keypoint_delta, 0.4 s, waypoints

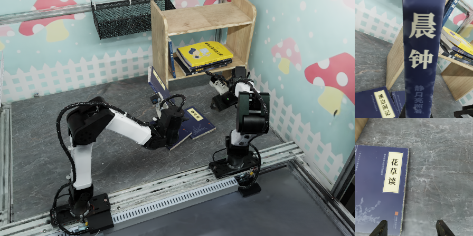R 189 900 1128, -39 76 53, 80 -2 61, 50. L -22 803 987, -5 9 99, 87 -49 9, 9. Camera 1018, 1 66 75, 100 -1 0

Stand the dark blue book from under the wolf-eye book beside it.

R509501507500496503495500495 L539489524478477500490459501
